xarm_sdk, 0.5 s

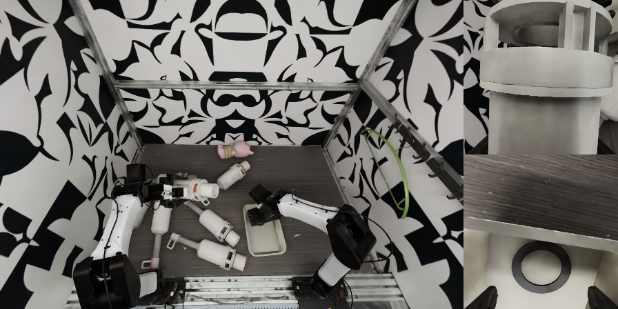R 264 -110 40, 18 4 -98, 23 -97 0, 80. L 308 210 227, 37 -80 -47, -81 -4 -58, 72. Camera -91 66 900, 65 -5 -76, -3 -100 4
right.set_servo_cartesian([264.1, -110.1, 40.2, 179.7, -10.3, 13.3])
right.set_gripper_position(774)
left.set_servo_cartesian([308.2, 209.6, 227.3, -128.6, -41.6, -127.1])
left.set_gripper_position(702)

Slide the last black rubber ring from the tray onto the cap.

right.set_servo_cartesian([268.9, -107.7, 19.8, 180.1, -11.0, 11.5])
right.set_gripper_position(780)
left.set_servo_cartesian([308.2, 209.7, 227.2, -128.8, -41.7, -127.1])
left.set_gripper_position(558)
